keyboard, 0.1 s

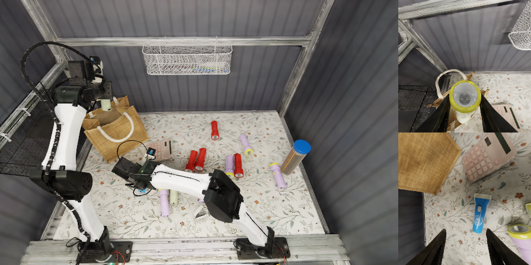R -257 745 384, -32 79 52, 89 44 -13, 63. L -395 488 642, -16 52 84, 98 15 10, 45. Camera 872, -1 77 64, 100 1 0

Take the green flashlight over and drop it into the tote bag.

R> a2 f2 s1 k1 e1 L> a3 f18 w3 k2 x45
